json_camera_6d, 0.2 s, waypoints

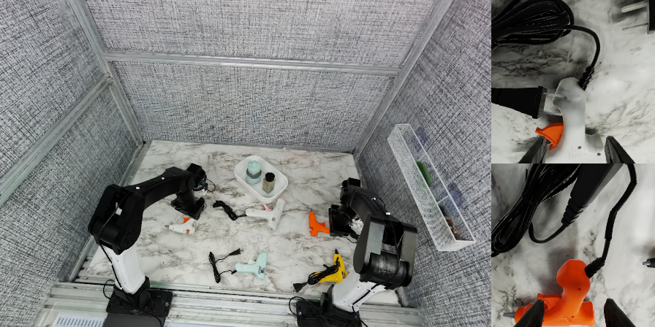R 340 252 876, -5 62 79, -18 77 -61, 48. L -217 207 909, -2 66 75, 90 34 -28, 50. Camera 879, 2 -65 -76
{"right": {"position": [0.340, 0.252, 0.876], "rotation": [0.982, 0.175, -0.073, -0.183, 0.768, -0.614], "gripper": 0.048}, "left": {"position": [-0.217, 0.207, 0.909], "rotation": [0.442, -0.667, 0.600, 0.897, 0.345, -0.278], "gripper": 0.050}}

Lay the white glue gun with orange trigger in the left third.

{"right": {"position": [0.290, 0.225, 0.845], "rotation": [0.988, -0.133, 0.080, 0.155, 0.848, -0.506], "gripper": 0.049}, "left": {"position": [-0.216, 0.222, 0.936], "rotation": [0.424, -0.676, 0.602, 0.905, 0.332, -0.264], "gripper": 0.049}}
